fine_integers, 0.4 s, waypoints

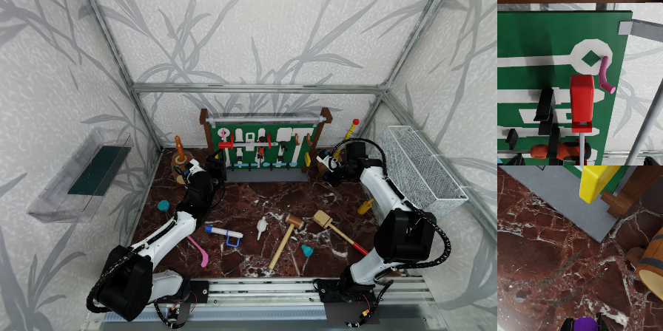R 407 -281 171, 47 27 -84, 61 -79 9, 15. L 399 159 301, 97 -23 1, -1 0 100, 72. Camera -116 67 883, 64 -1 -77, -1 -100 1
40718,-28120,17141,-27551,-9800,-8369,1501,39902,15940,30122,13043,10291,10358,7207

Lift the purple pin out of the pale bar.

37017,-31665,8954,-29025,-10309,-3555,0,39901,15939,30127,13031,10283,10360,7142
